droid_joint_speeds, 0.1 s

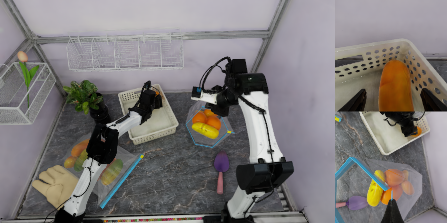R joints 3 99 120 -86 -21 -74, 362 -229 308, 39 38 -84, 92 -23 32, 1. L joints -30 153 126 0 -20 -17, 644 11 67, 89 -12 -44, -7 -99 13, 75. Camera -121 -60 875, 63 -1 -77, -3 -100 -1

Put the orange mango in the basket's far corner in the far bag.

[0.00, 0.00, 0.00, 0.00, 0.00, 0.00, 1.00, 0.02, 0.28, 0.45, -0.16, 0.02, 0.01, 0.16]
